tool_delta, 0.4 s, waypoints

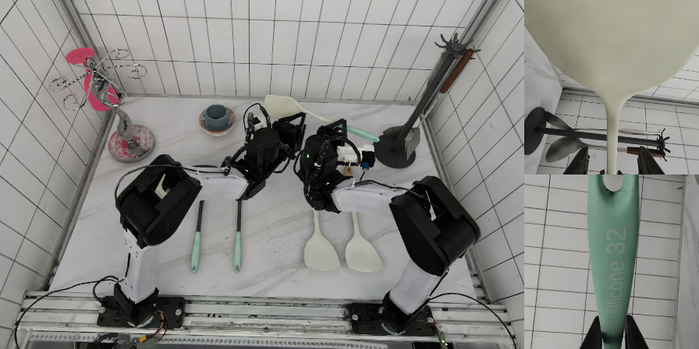R 221 622 549, 53 1 85, 8 99 -6, 14. L 119 631 568, 58 2 82, -10 -99 9, 35. Camera 850, 2 84 54, 100 -2 0

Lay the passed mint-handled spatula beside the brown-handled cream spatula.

R500500500500500500486 L498501515500502505499
